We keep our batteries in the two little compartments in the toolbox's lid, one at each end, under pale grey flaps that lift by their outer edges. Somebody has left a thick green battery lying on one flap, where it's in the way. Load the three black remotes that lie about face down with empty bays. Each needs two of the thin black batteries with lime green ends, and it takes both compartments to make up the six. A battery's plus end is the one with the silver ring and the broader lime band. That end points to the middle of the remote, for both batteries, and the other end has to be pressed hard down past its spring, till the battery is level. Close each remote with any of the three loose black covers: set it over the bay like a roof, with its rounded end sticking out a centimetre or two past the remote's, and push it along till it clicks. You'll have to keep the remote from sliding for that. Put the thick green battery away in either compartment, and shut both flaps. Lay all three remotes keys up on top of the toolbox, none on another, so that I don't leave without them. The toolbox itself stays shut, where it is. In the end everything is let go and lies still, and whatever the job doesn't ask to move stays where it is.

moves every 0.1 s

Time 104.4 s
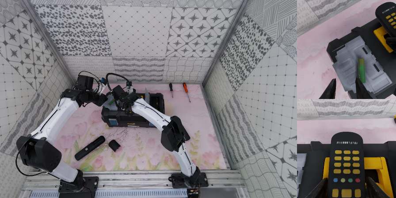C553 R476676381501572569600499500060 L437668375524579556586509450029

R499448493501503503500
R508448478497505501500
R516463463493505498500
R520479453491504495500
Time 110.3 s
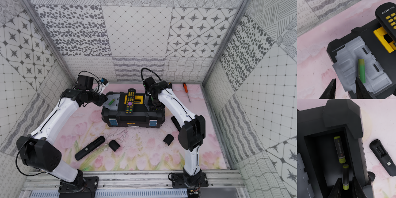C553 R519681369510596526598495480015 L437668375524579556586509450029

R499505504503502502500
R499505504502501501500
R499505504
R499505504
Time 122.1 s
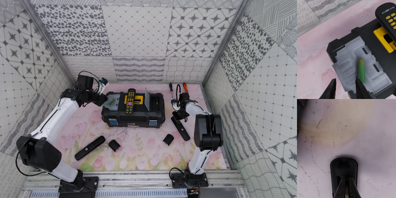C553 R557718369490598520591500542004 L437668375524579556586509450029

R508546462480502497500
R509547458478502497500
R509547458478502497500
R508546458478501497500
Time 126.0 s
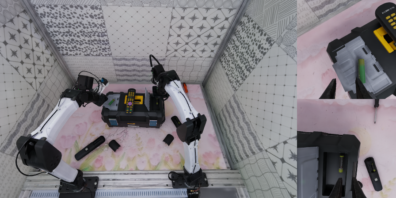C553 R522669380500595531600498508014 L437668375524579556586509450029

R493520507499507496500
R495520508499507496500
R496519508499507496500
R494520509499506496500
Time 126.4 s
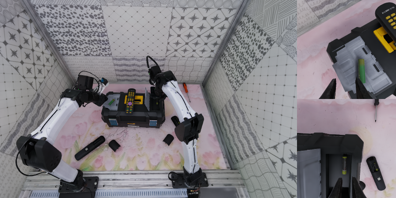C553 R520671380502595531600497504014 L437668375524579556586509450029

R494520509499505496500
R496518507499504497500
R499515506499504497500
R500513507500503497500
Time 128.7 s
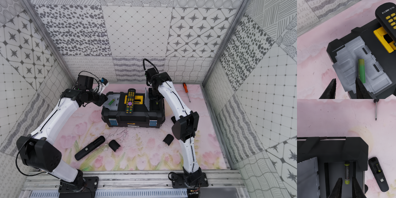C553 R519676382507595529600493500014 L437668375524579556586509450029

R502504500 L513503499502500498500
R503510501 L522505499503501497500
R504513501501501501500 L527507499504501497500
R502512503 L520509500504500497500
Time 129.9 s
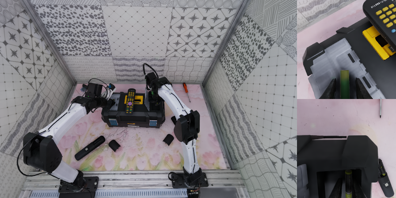C553 R518684382507595529600493500014 L447678375530576558585507447029

L496499500503498499500
R502499500 L496499499
R502499500 L496499498
L496499497
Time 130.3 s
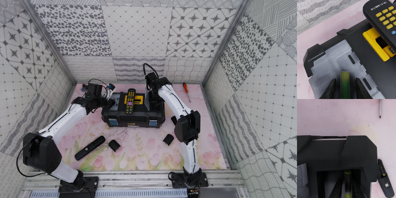C553 R519683382506595530600494499014 L447678375530574560585508448029

L496499497
L497499497
R499500500499500500485 L498499498500499500471
R499500499499500500485 L498499499500499500471
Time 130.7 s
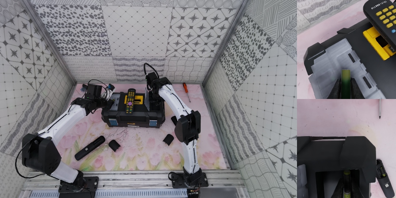C553 R519683382506595530600494499009 L446678375530574560585508448014

R500500499500500500491 L498499499500499500487
R500500500500500500491 L499498499500500500487
R500500500500500500491 L500498500500500500487
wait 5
R498492498 L501491500
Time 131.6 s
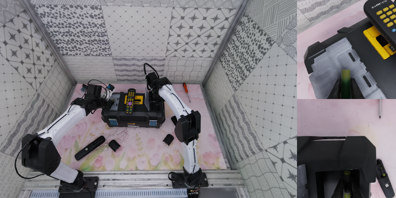C553 R519683382506595530600494499009 L446678374529574560586508449014

R496484496 L502483500
R496477495 L509470498502497499490
R497477496 L515461496503493498490
R497487494 L516465494503492498490
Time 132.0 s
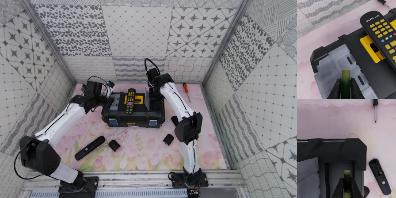C553 R519674382504594534600496499009 L449669374528573562587508451014

R508488490497496498491 L527465487503490498490
R518488487497493498491 L534467482502488498490
R530493486498491499491 L539472480502489498490
R539495486500491500491 L536477481502489498490
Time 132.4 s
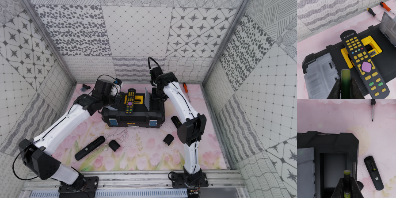C553 R525671378503595531600495504009 L463658368527570566589507456014

R542498489503490501491 L528485484501489499490
R523500498504491501491 L515492492500490500490
R515511501505490502491 L518495492500491501490
R513522502505489502491 L524499491499491501490
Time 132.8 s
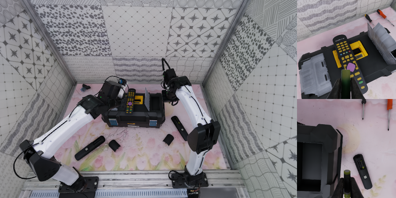C553 R537671374501594533599495511009 L471652363524568569592506462014

R519531497504489502491 L533499487499492501490
R514517504506492503491 L526503491499494501490
R508517508508492503491 L523504491499493502490
R503523508509491504491 L524504490500492502490
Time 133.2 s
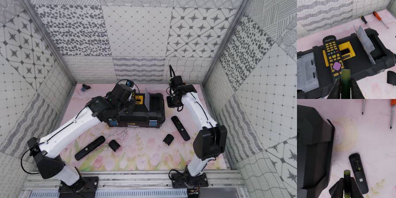C553 R543680371498594534598496517009 L481650358523568570594505465014

R504535501507490504491 L532502487501491502490
R503524504506493503491 L526505489500494502490
R506520507508492503491 L525507491500492502490
R508520506510490504491 L525509492501490502490
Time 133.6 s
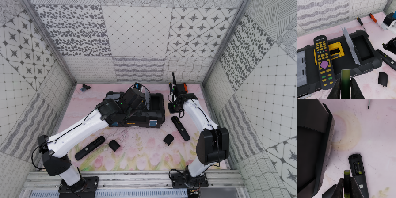C553 R546690369493593536597498524009 L491648353521567572595504469014

R514529499509489504491 L534508491502488502490
R516532498509488504491 L541514492502487501490
R514530501510487504491 L540519498503484501490
R512528502511486504491 L535524504503482502490
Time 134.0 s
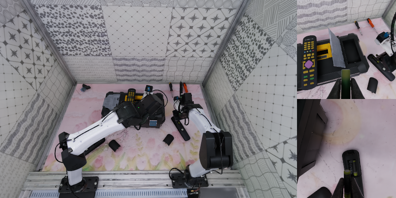C553 R554702364488592538595500531009 L506649350516564575598501478014

R507524505511488504491 L529530512504481502490
R501521508510489503491 L524534518504481502490
R497518510509490503491 L519538521504482502490
R496511510507493503491 L510540527504485503490
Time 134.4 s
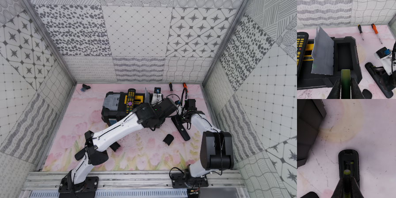C553 R556708364482589543592500539009 L516656355506561579600499494014

R496508508505495502491 L501540527503488504490
R496507506502497502491 L495535527502491504490
R496508503 L497530528503493503490
R496509501 L499528524503494503490
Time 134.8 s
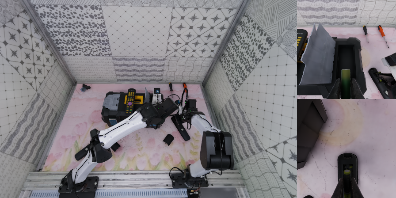C553 R556708366481587546591498541009 L515662361500560580600498501014

R497510500 L502529520502496504490
R497509500 L503529516501498504490
R498506499 L502528515501498505490
R499502500 L502527513501499505490
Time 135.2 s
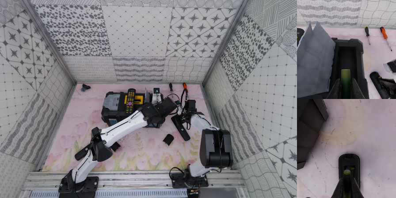C553 R555710366479587544591500542009 L515666365499560580600497503014

L501523514501499504490
L501523514500499505490
L501521513500499505490
L502520511500500505490
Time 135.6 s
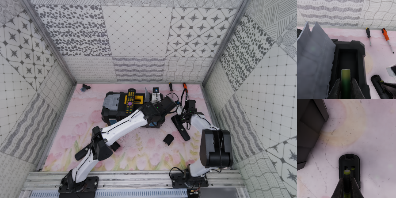C553 R555710366479587545591500542009 L514667367498559581600497505014

L502520508500500505490
L502518507500501505490
L502519505500501505490
L501519505499500506490
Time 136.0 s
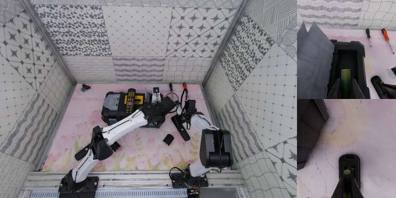C553 R555710366479587545591500542009 L515668368498559581600497504014

L500517504499500505490
L500514504500500505490
L500515504499500505490
L500514503499500505490
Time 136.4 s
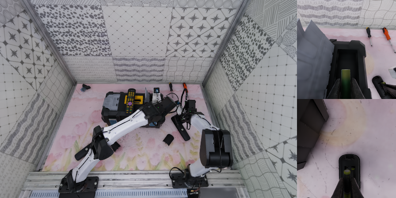C553 R555710366479587545591500542009 L515671369497559581600499504014

L500511502500500503490
hold
L498494500
L499490500
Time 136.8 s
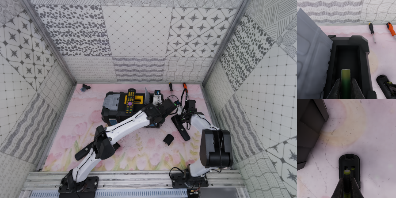C553 R555710366479587545591500542009 L515675369495560580600503504014

L499489500
L499490499
L499491499
L499491499
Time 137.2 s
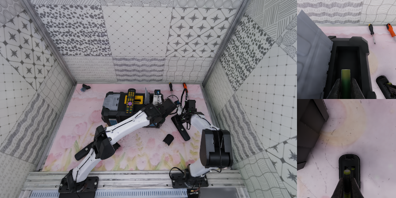C553 R555710366479587545591500542009 L515674370495559580600503504014

L499492499
L499494499
L499497499
hold
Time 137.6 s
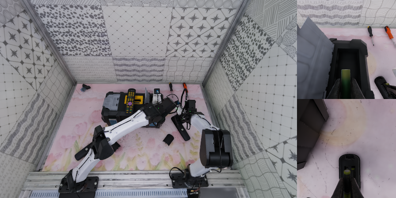C553 R555710366479587544591500542009 L515672369496559581600501504014

L500503500
L500503500
L500502500
hold
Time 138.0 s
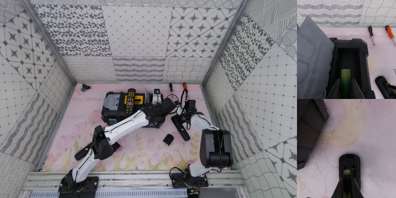C553 R555710366479587544591501542009 L515672369496559581600501504014

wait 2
R500506500 L502505504499500500490
R501512500 L503511509498500501490
R501516500 L503517509497500501490
R501516502 L504527509495500501490
R502511502503499499491 L504538504494501504490
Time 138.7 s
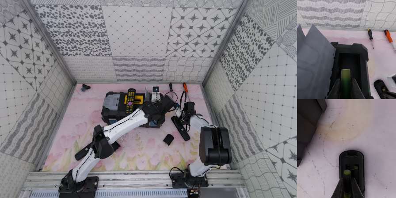C553 R555716364479589541591502542009 L514670372496558581600499506014

R503507501504499499491 L506540501494501504490
R503501503504500499491 L507536500495502503490
R503500502 L507530500496501502490
R501499502 L507526500496501501490
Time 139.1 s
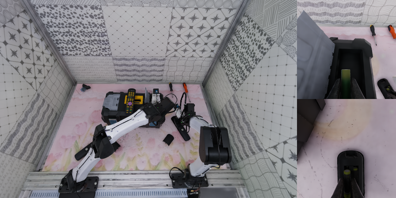C553 R555718364479588543591501542009 L514675372495560580600501505014

R501499501 L507520501497501501490
R501498502 L507521500497501501490
R501498501 L506521500497501501490
R501498501501500500514 L506521500497501501514
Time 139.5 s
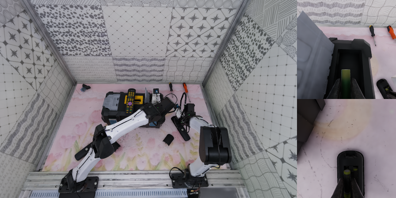C553 R555718364479588543591500542009 L514676372496559580600500505014

R501498501501500500512 L505521500497501502509
R501498501501500500510 L504517500497501502507
R502498501 L502511499
R501498501 L500502499
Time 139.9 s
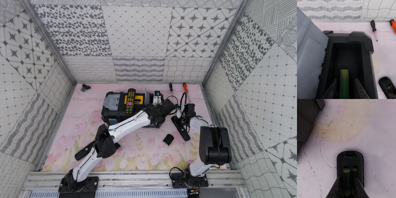C553 R556718364479588544591501542020 L516681372495562579600503504023

L499496500
L499496500
R500489501 L500486496501500499500
R500480501 L501476493502501499500
R500481501 L501467488503501499500
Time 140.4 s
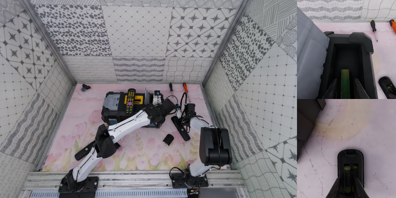C553 R556716363479588543591501542020 L515679372495562579600502504023

R500484504 L500462484504500499500
R498491506495499498500 L499463475504500500500
R496495507490499496500 L497465472505499501500
R495497509488499495500 L494467473505499501500
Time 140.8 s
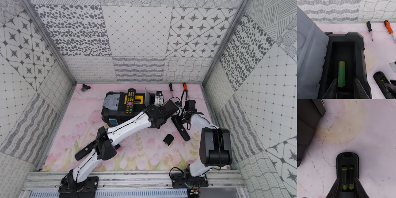C553 R556712366481589542591499542020 L518675366496561579600503502023

R494503503487499495500 L491465479505498499500
R495508497486500495500 L488464484505497499500
R496507496486500495500 L488468487505497499500
R496505499488501496500 L489471488505497499500
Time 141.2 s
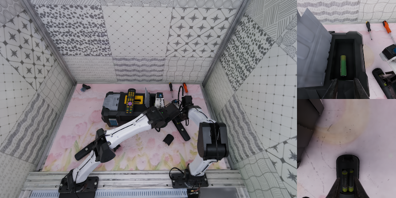C553 R555712368485594532590499544020 L517671361496560580600504503023

R496503499489501497500 L491471487505498498500
R496504498490501497500 L491471488505498498500
R496504498490501497500 L490472488505498498500
R496504499490501497500 L491474489505498499500
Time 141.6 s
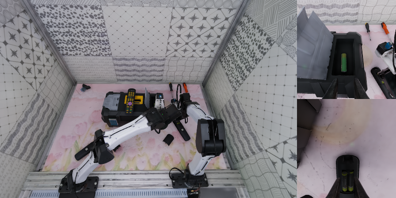C553 R555713368489596525590499543020 L517668358496559581600503503023

R496504499491501498500 L491476490504499499500
R497504498493501499500 L492477493504499499500
R496504496495500499500 L491479495504499499500
R496503497496500499500 L491479496504498499500
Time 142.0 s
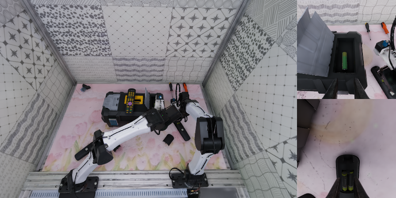C553 R555713368490597522590500543020 L517668357496559581600504503023

R496502498497500500500 L492479496504498499500
R496502499 L494478497504498498500
R497502500 L495479497504499498500
R497501500 L496482498503499498500
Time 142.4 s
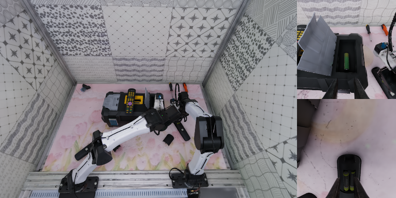C553 R554713368490598520590500543020 L515664356495557582600503504023

L497489499
hold
L501505500
L502506500
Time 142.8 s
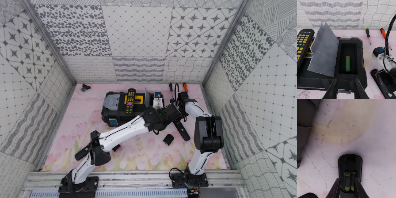C553 R554714367490598519590501543020 L514661356495555583600502505023

L502506500
L502506501
L502507501
L502507501
L502507501
L502507501
L502506501
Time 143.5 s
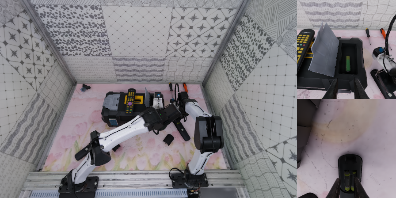C553 R554714367490598519590501543020 L514661356495555583600502505023

R500500501500500500486 L489508496500504500477
R500500501500500500486 L474509491500507500477
R500500501500500500493 L470500490501508498493
L473472496505510489500
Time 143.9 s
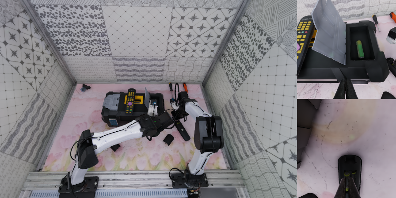C553 R554713368490598519590501543003 L506671351494559581599511499000

L473464500507511486500
L463475500505512489500
L476480503504510492500
R501505499 L479483505504510493500
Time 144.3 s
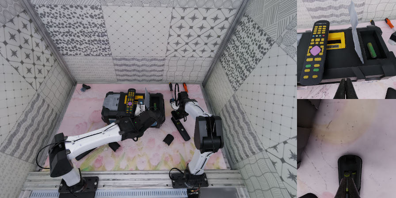C553 R554713368490598519590501543002 L494667350504556583600504492000

R502509499 L477485507504511493500
R503513499500501500500 L465490505503512495500
R503512499 L474484506503510494500
R503512497 L477479508504511493500
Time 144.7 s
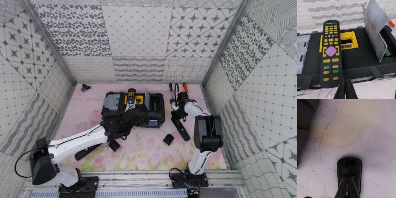C553 R554715369490598520590500543002 L482667352510556582599503486000

R503511496 L477483509504512494500
R502511496 L468489508504513496500
R502510495 L476487508504511496500
R501515490496500500500 L479484509505512495500
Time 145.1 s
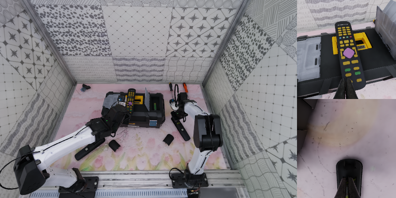C553 R554716369490597520590500543002 L470668354516556582598501480000

R501519484494500500500 L479484511505513495500
R501524479491500499500 L471488511504513496500
R501524478491500499500 L478486509505511496500
R501528473488500499500 L481485508505513496500
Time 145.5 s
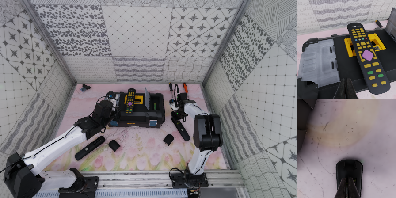C553 R554717369490597520590500543002 L459668359521555581597500475000

R502533468485500499500 L480486509506514496500
R502538464483500499500 L473487512506515496500
R501534465484500499500 L480486509506512496500
R502537461482500499500 L484486508507515496500
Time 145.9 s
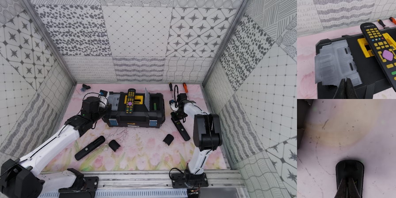C553 R554718369490598519590501543002 L448669363526555579595498470000

R502542457480500499500 L483487509507516496500
R502546453478500498500 L474489512507517496500
R502546453478500498500 L482488509508514497500
R502546453478500498500 L487492508508517497500
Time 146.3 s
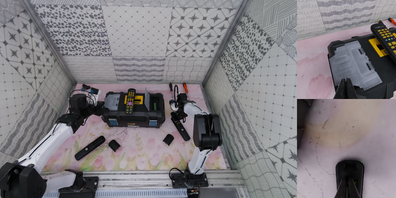C553 R554718369490598519590501543002 L437668367532553578593497464000

R502546453478500498500 L487498510507520497500
R502546453478500498500 L478503514507521497500
R502546453478500498500 L484499511507517498500
R503536461482500499500 L491497510510521497500
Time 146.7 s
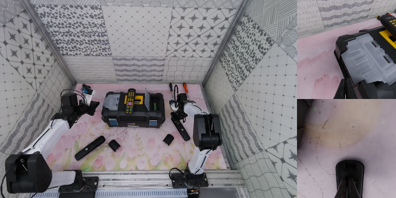C553 R554719369490598519590501543002 L427675370541555573589494455000

R503526469487501499500 L492496512512524497500
R504520475490501499500 L487499515513525497500
R503508484494501499500 L488504515513525497500
R503497492498501500500 L498505511514527496500
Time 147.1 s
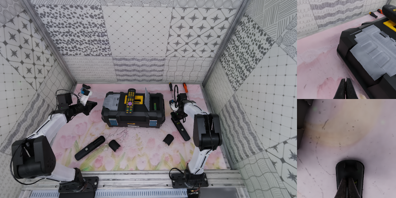C553 R554718369490598519590501543002 L420683375554552566580492441000

R503490497501501500500 L504503508514526496500
R503481497 L507501506514525496500
R502475497 L509498504514523496500
R502470498 L510496502512521496500
